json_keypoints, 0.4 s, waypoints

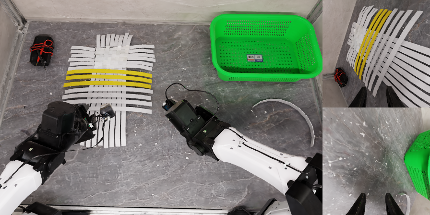R 312 -128 85, 63 -16 -76, 60 -52 61, 28. L 308 207 135, 73 -18 -66, -67 -41 -62, 28. Camera 4 -2 859, 40 -1 -92, 0 -100 1
{"right": {"points": [236.2, -108.4, 176.3, 297.7, -115.6, 70.8, 326.2, -140.6, 99.8]}, "left": {"points": [220.6, 228.9, 214.4, 292.2, 197.2, 120.4, 324.0, 216.7, 150.2]}}

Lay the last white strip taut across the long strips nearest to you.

{"right": {"points": [220.5, -292.0, 193.9, 259.3, -298.4, 77.9, 276.5, -339.9, 96.1]}, "left": {"points": [212.1, 79.8, 261.5, 280.9, 47.7, 165.5, 302.5, 88.4, 179.5]}}
